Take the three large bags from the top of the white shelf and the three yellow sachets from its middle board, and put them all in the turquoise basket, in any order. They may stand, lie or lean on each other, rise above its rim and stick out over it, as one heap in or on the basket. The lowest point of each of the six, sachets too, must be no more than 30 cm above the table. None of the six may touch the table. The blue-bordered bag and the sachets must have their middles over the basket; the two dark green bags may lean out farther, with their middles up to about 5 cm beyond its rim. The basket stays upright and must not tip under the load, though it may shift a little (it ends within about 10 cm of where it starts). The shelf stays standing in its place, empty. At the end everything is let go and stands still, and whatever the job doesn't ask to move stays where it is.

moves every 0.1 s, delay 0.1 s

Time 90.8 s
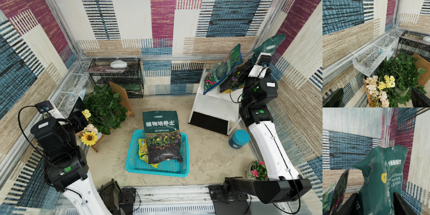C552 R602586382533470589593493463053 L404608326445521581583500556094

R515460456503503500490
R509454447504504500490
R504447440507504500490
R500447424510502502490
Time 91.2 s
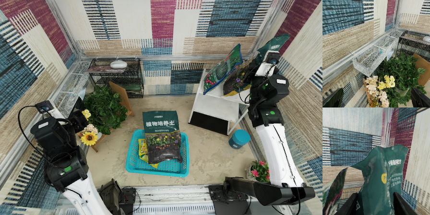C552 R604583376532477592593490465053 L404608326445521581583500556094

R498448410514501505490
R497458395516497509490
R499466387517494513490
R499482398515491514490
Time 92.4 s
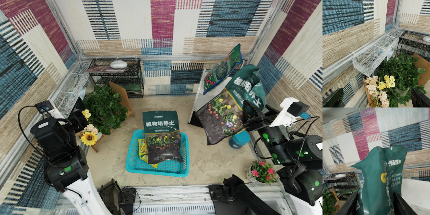C552 R571596331467481592589527537052 L404608326445521581583500556094

R433501510502460529490
R433500513500462529490
R434502514499464529490
R438506512497467527490
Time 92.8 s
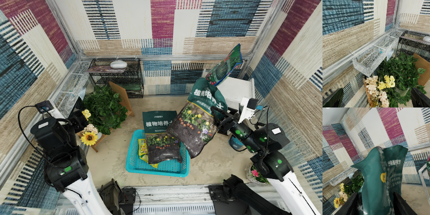C552 R546611338434487574560549563052 L404608326445521581583500556094

R441508509497469526490
R445511505495471525490
R448509502494472525490
R456512499494476524490
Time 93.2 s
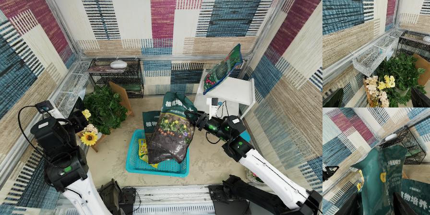C552 R523631345415491551532569565052 L404608326445521581583500556094

R464516498494480522490
R481521496498488518490
R493525496501494516490
R504523497504499514490
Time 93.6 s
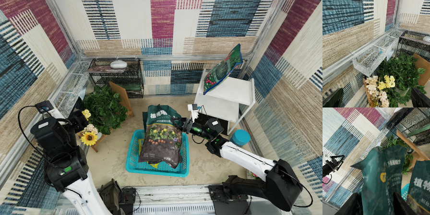C552 R511649344407489535513579560052 L404608326445521581583500556094

R507520499506502513490
R507513501506503511490
R508508503507504511490
R508503504506505510490
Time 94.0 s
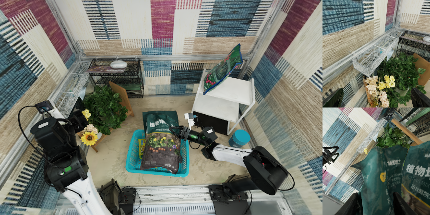C552 R510664343406487531509579560052 L404608326445521581583500556094

R507504504505505509490
R507502505504505508490
R507501506503505507490
R508495506502505506490
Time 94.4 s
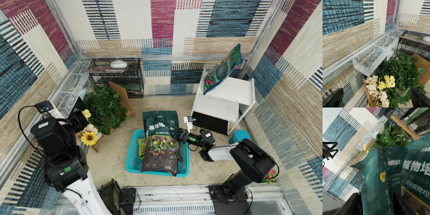C552 R509670343406485529507578562052 L404608326445521581583500556094

R509490506502506506490
R509486506502506507490
R509487507501507506490
R509489508501507506490
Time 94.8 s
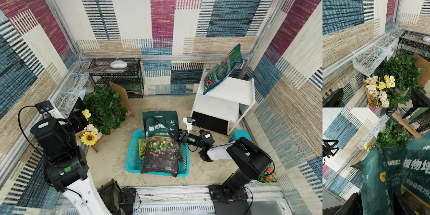C552 R509670342405483528505577564052 L404608326445521581583500556094

R509490509500507505490
R508490508500507505490
R507490507501506505490
R506489506502506505490
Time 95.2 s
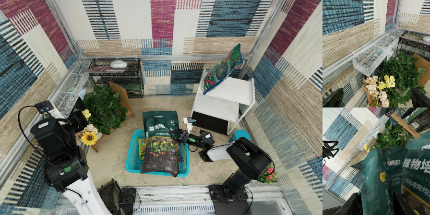C552 R510671343406484530506579562052 L404608326445521581583500556094

R505488504503504505490
R503487501504502504490
R502487499505501504490
R502488497505500503490
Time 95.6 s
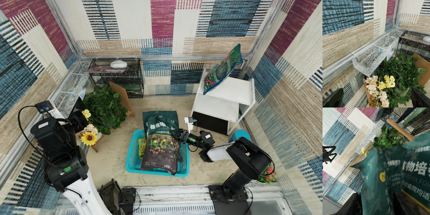C552 R511671345408484534508580560052 L404608326445521581583500556094

R501488497506499503490
R501488496506499503490
R501488496506499503490
R501494496505498502490
R501500496505496500490
R501506496505494498490
R500512495504493497490
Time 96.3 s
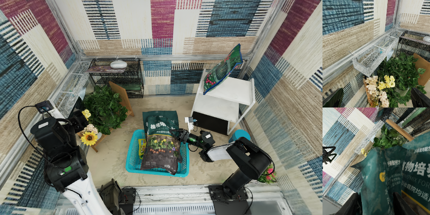C552 R511672345407484534508580560052 L404608326445521581583500556094

R499509494505494498540
R498504494505495499540
R497504494504495498534
R496514495502496495500
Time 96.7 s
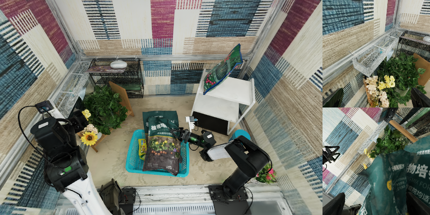C552 R512668345408478531503578563091 L404608326445521581583500556094

R499526495500495491500
R502535495499494488500
R518540492498493486500
R531544487497492484500
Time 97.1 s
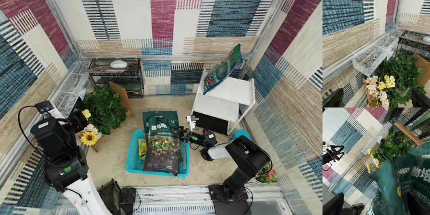C552 R515668344406478528502576565092 L404608326445521581583500556094

R541537481497493486500
R544520475499493489500
R538499479504500493500
R533486487508506496500
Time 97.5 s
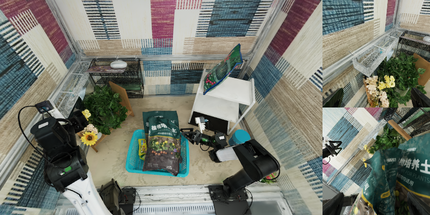C552 R531669342406482529507573568092 L404608326445521581583500556094

R526477499511514498500
R524477510511521499500
R524475525509531500500
R525474538505538501500
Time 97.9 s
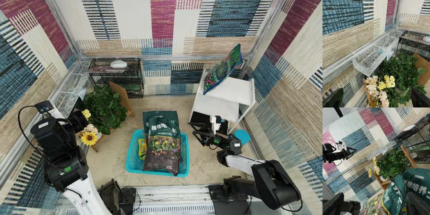C552 R540647336414462534513549586092 L404608326445521581583500556094

R522477553498544500494
R519481564491547499494
R519490569483549497500
R522499571478552494500
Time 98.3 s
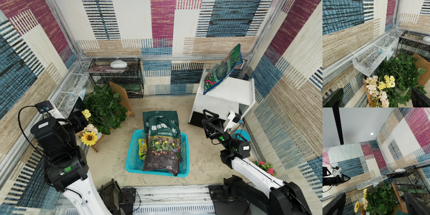C552 R548620341440439552537537585087 L404608326445521581583500556094

R525506567473553489500
R525510562469553486500
R528512557464554481500
R530513554460555477500
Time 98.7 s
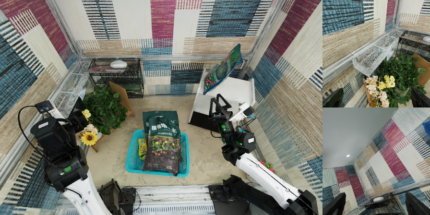C552 R559600349477437574563549561087 L404608326445521581583500556094

R531519549456553473500
R528526544453550470500
R523538549455540469500
R520543553458531469500
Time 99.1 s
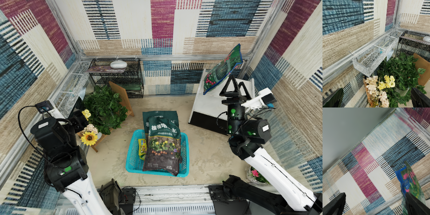C552 R575584352517451586577560519087 L404608326445521581583500556094

R509550553463519470500
R500553550466510473500
R488555542469503475500
R484549532472500478500
